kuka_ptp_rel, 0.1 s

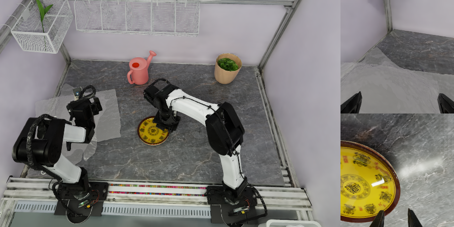R joints 47 115 94 -71 0 67, 256 -30 78, -2 -2 -100, -35 -94 3, 29. L joints -1 89 21 49 -25 -5, 381 364 99, 87 39 -31, 40 -92 -4, 92. Camera -184 -35 901, 54 -1 -84, 3 -100 3

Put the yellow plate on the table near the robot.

R: PTP_REL {A1 -0.12, A2 0.13, A3 -1.39, A4 1.71, A5 -0.01, A6 -0.11}
R: GRIP(28.0)
